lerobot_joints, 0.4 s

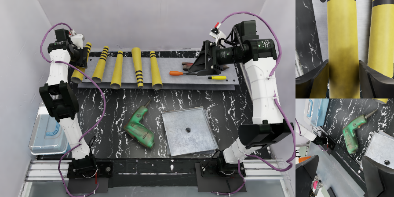R joints 4 93 116 -80 -50 7, 297 -149 364, 30 78 -55, 36 -62 -69, 72. L joints 11 124 119 -53 9 17, 507 392 155, 57 -6 -82, -11 -99 -1, 47. Camera -174 33 940, 51 1 -86, 0 -100 -1
{"right_j1.pos": 3.6, "right_j2.pos": 93.3, "right_j3.pos": 115.9, "right_j4.pos": -79.9, "right_j5.pos": -50.4, "right_j6.pos": 7.5, "right_grip.pos": 80, "left_j1.pos": 11.2, "left_j2.pos": 123.6, "left_j3.pos": 119.4, "left_j4.pos": -53.1, "left_j5.pos": 9.4, "left_j6.pos": 16.6, "left_grip.pos": 52}

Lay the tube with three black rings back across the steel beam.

{"right_j1.pos": 3.6, "right_j2.pos": 93.3, "right_j3.pos": 115.9, "right_j4.pos": -79.9, "right_j5.pos": -50.4, "right_j6.pos": 7.5, "right_grip.pos": 80, "left_j1.pos": 11.7, "left_j2.pos": 124.9, "left_j3.pos": 114.1, "left_j4.pos": -47.8, "left_j5.pos": 9.8, "left_j6.pos": 17.6, "left_grip.pos": 2}
